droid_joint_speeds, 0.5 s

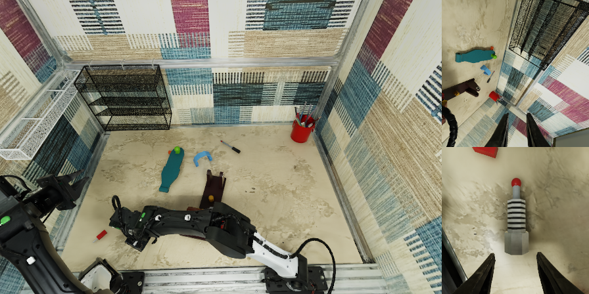R joints 76 136 114 -43 4 9, 148 236 49, 15 38 -91, 92 -40 -1, 53. L joints 47 48 65 -61 58 -77, 230 335 339, 87 -31 -38, 47 31 83, 21. Camera -122 -65 881, 63 0 -77, -3 -100 -2

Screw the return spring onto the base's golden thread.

[-0.01, 0.03, 0.02, 0.01, 0.00, 0.00, 0.42, 0.00, 0.00, 0.01, -0.02, 0.00, 0.01, 0.78]
